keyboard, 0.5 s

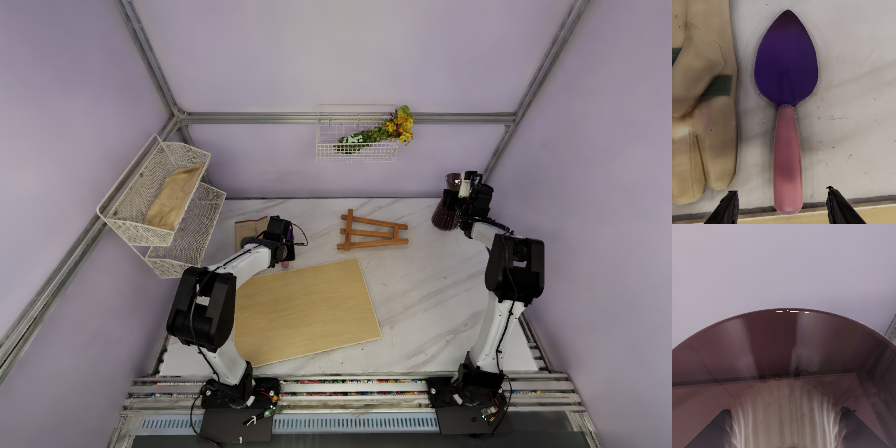R 447 712 743, 4 31 95, 100 2 -5, 64. L -186 798 536, -8 83 56, 99 0 13, 51. Camera 882, 0 77 64, 100 -1 0

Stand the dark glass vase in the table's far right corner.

R> d3 f43 w5 i1 x41 L> x1
